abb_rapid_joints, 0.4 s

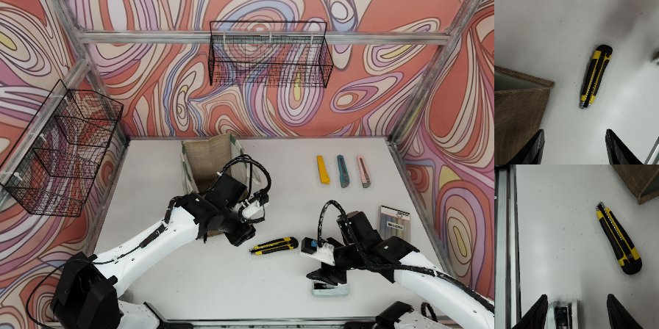R joints 30 58 33 -37 -29 -43, 159 -119 105, 10 63 -77, 98 -18 -2, 59. L joints -39 81 63 -43 9 17, 252 62 158, 27 -43 -86, -85 -53 0, 59. Camera -117 60 888, 63 0 -77, 0 -100 0
T_ROB_R: MoveAbsJ [29.7,58.3,32.8,-37.4,-29.3,-42.6], vmax, fine, tool0;
T_ROB_R: g_MoveTo 59.2;
T_ROB_L: MoveAbsJ [-38.9,80.9,62.9,-42.6,9.1,16.6], vmax, fine, tool0;
T_ROB_L: g_MoveTo 58.8;

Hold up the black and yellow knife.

T_ROB_R: MoveAbsJ [29.9,58.8,32.4,-36.3,-28.3,-41.9], vmax, fine, tool0;
T_ROB_R: g_MoveTo 60.4;
T_ROB_L: MoveAbsJ [-39.9,83.2,53.3,-26.0,15.8,22.3], vmax, fine, tool0;
T_ROB_L: g_MoveTo 59.7;
